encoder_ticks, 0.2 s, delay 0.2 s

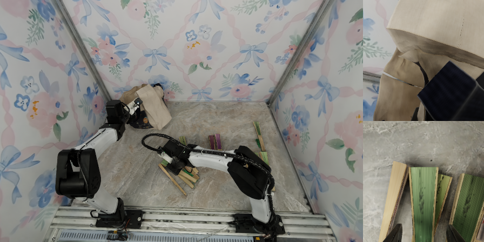R joints 58 115 77 -30 -1 -3, 242 80 46, 19 33 -92, 87 -49 1, 47. L joints 3 94 61 11 -2 53, 500 328 215, 92 6 -39, -27 -62 -74, 6. Camera -94 2 850, 62 4 -78, 3 -100 -3
2703,3351,2930,1705,2041,2014,47,2078,3119,2743,2170,2025,2650,6

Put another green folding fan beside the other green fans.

2701,3375,2919,1716,2042,2011,47,2078,3119,2743,2170,2025,2650,0
